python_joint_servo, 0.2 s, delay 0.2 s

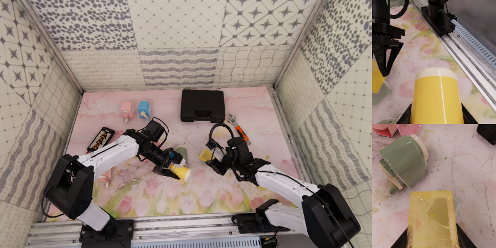R joints 27 68 26 -4 -18 -17, 249 -121 84, 44 57 -69, 78 -63 -2, 46. L joints -35 94 61 -47 54 78, 176 18 146, -38 -74 -56, -89 47 -1, 47. Camera -100 9 906, 55 -3 -84, -5 -100 0
right.servo_j([0.463, 1.191, 0.452, -0.065, -0.319, -0.304])
right.gripper.move(0.046)
left.servo_j([-0.609, 1.637, 1.068, -0.813, 0.941, 1.362])
left.gripper.move(0.047)

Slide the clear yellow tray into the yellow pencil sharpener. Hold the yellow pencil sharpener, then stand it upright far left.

right.servo_j([0.321, 1.453, 0.755, -0.228, -0.647, -0.663])
right.gripper.move(0.027)
left.servo_j([-0.477, 1.637, 1.193, -0.781, 0.940, 1.170])
left.gripper.move(0.029)
